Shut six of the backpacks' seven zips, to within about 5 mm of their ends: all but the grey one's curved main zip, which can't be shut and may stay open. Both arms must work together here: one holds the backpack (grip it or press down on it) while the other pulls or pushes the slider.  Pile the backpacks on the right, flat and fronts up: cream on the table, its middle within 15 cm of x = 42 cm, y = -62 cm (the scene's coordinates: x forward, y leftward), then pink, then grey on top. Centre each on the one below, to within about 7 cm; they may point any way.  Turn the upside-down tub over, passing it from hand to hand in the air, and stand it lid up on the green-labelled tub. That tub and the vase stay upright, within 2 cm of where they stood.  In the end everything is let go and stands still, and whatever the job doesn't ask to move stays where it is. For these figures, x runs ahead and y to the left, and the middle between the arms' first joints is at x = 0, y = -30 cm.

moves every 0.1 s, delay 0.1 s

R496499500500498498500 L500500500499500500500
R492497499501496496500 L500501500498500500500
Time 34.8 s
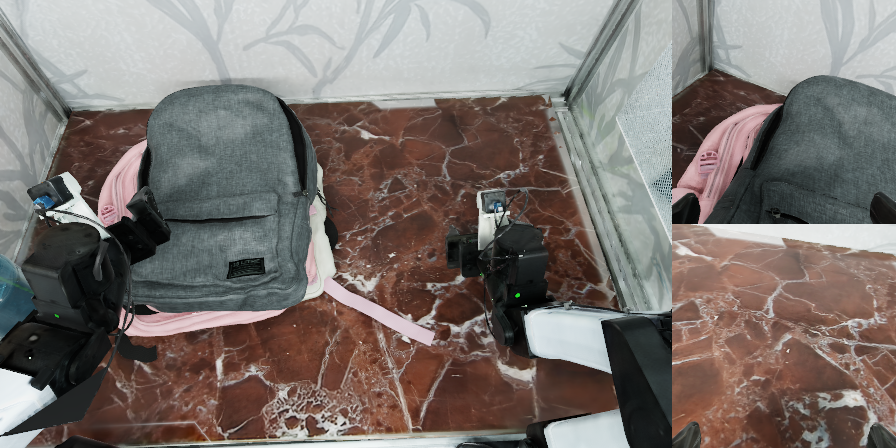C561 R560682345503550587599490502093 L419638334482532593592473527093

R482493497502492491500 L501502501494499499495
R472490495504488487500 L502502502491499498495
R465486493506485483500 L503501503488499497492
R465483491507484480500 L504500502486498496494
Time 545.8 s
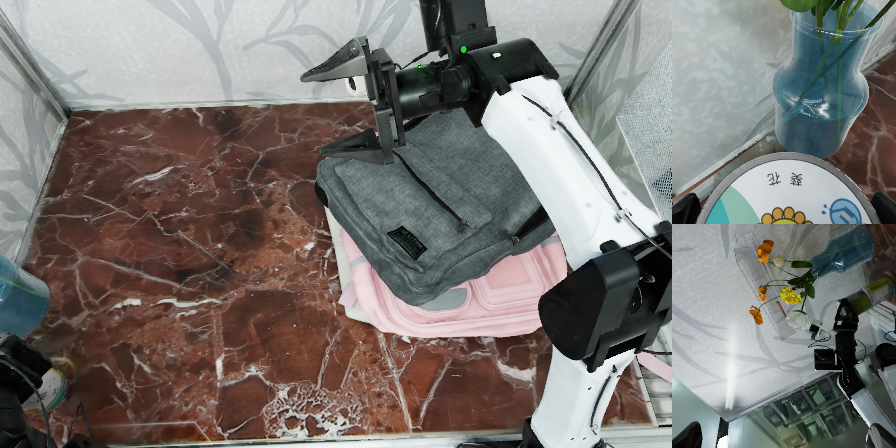C561 R493604341404516477525586456092 L375656282434547558565497576092

L518499485491500489500
L521504482488500486500
L523507480485500483500
L523509479484500482500
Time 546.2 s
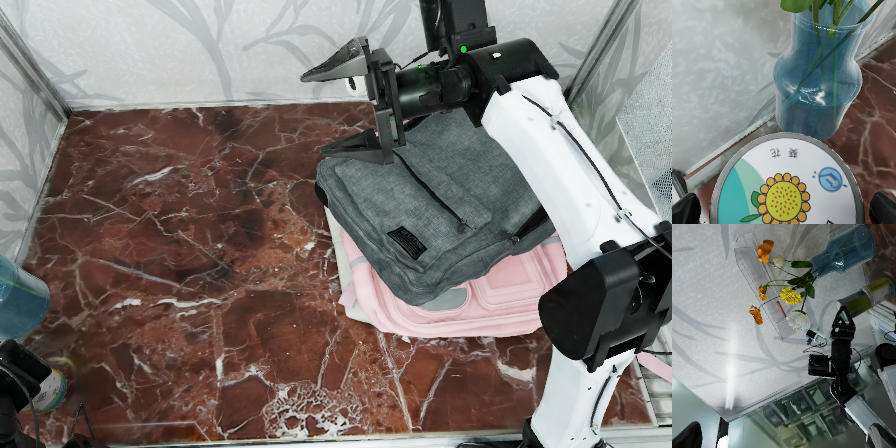C561 R493604341404516477525586456092 L380652279438556555565497576093

L521510481485500484500
L519511483487500485500
L517511485489500487500
L515509487490500489500
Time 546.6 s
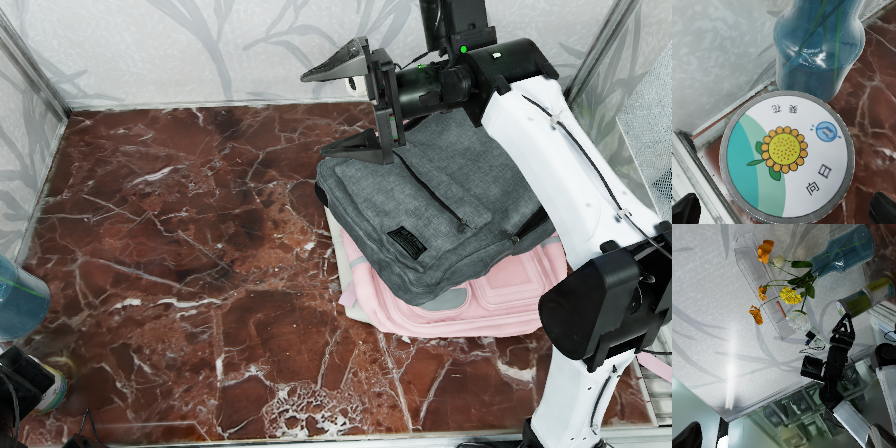C561 R493604341404516477525586456092 L385653275447570547564497576093

L513506489491500490500
L512505490492500491500
L511504490493500492500
L511504490493500492500
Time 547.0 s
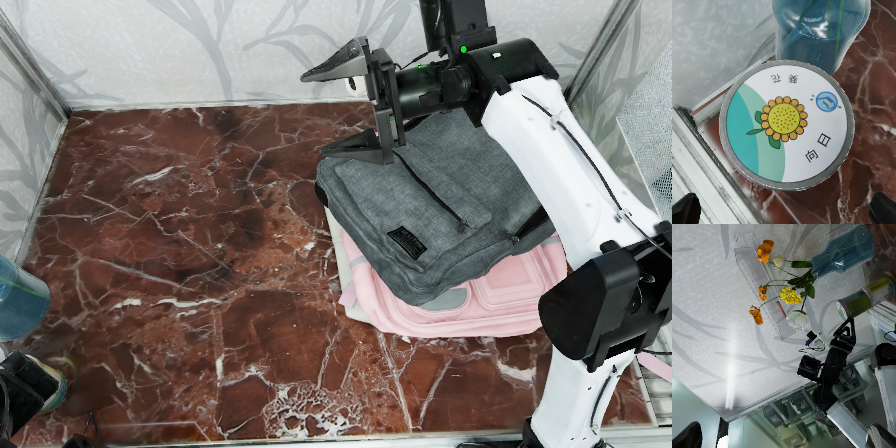C561 R493604341404516477525586456092 L387653272452577543564497577093

L509504492494500494500
L506504494495500495500
L504505496497500496500
L503504497497499497500
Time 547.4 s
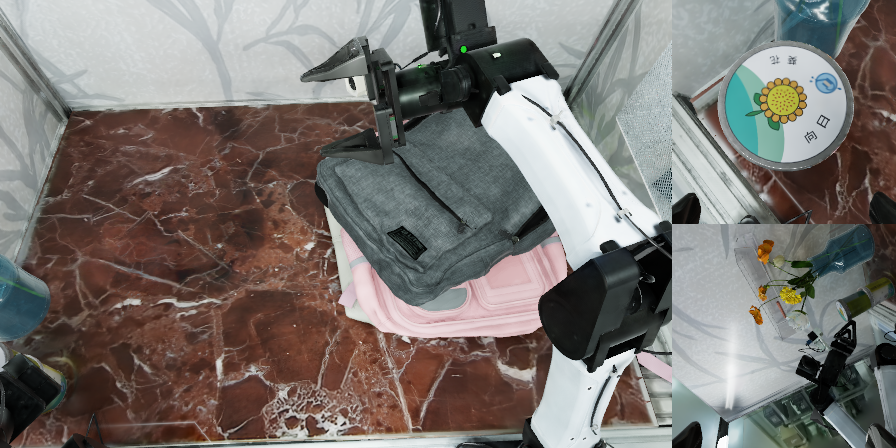C561 R493604341404516477525586456092 L389654271455580541565497576093

L502503497
L502502498
L500502497
L500501497
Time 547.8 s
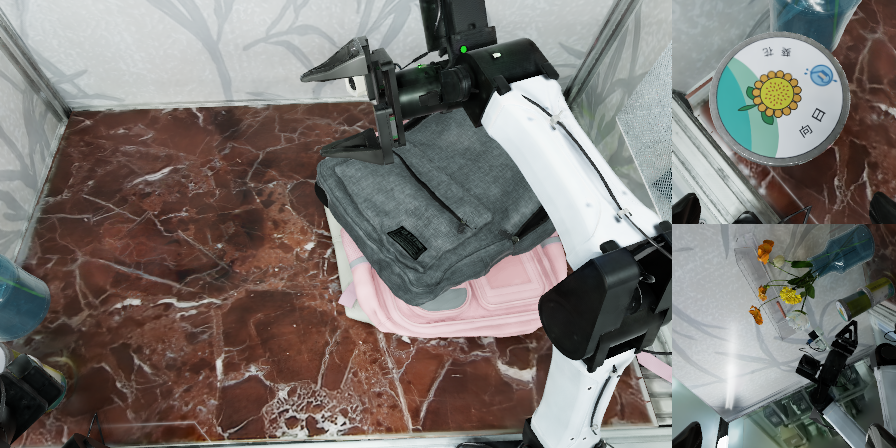C561 R493604341404516477525586456092 L390654271457581540565497576093

L500500498
hold
hold
hold
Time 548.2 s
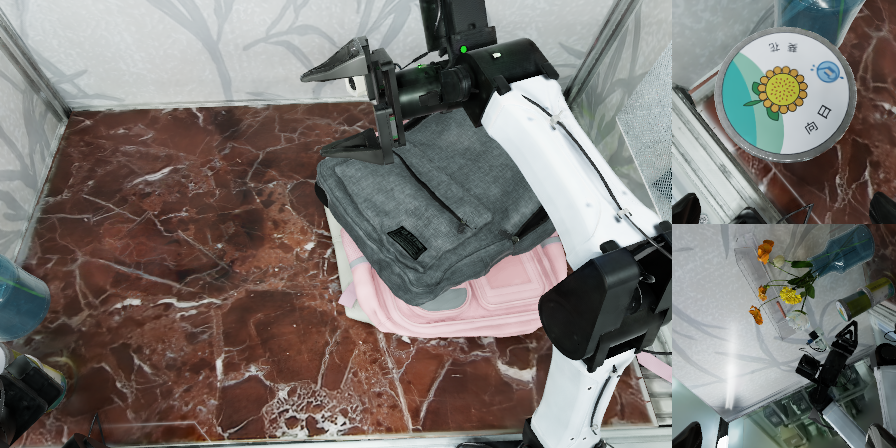C561 R493604341404516477525586456092 L390654271457581539564497577093

hold
hold
hold
hold
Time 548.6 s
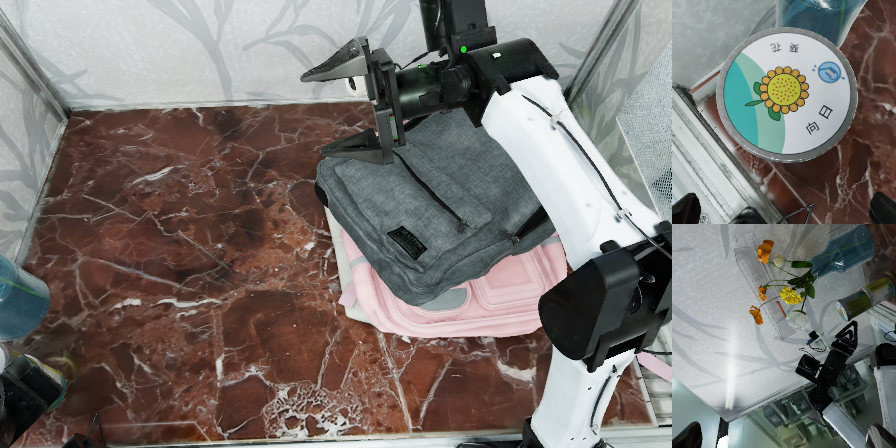C561 R493604341404516477525586456092 L390654271457581539564497577093

hold
hold
hold
hold
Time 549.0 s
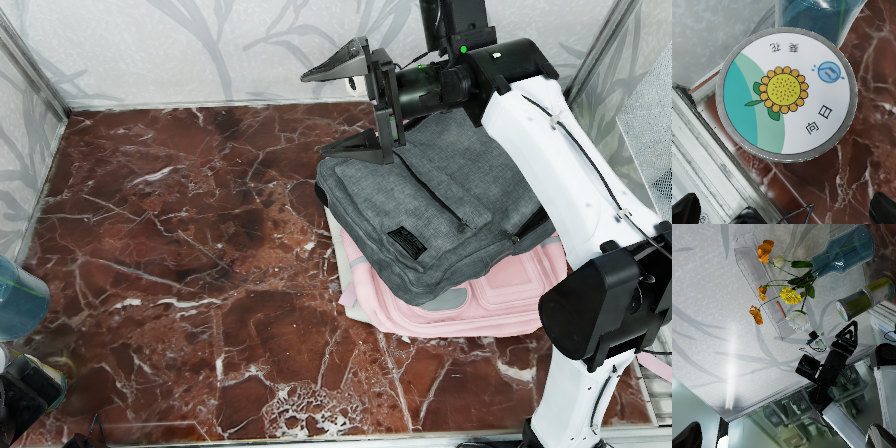C561 R493604341404516477525586456092 L390654271457582539564497577093

hold
hold
hold
hold
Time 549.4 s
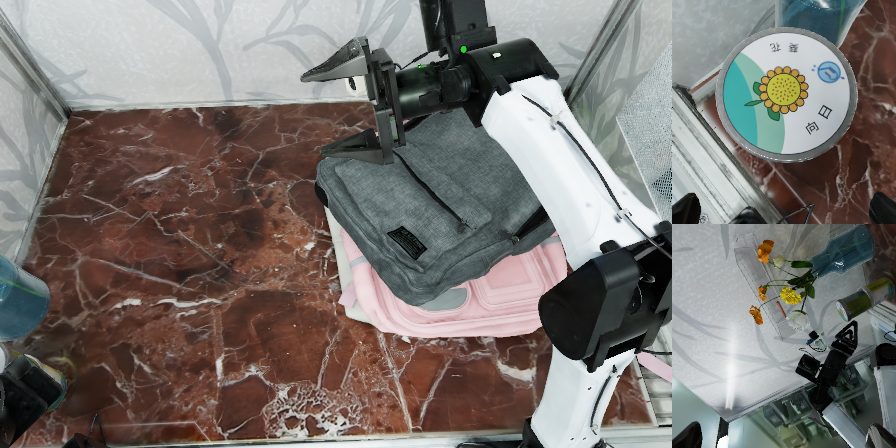C561 R493604341404516477525586456092 L390654271457582539564497577093

done
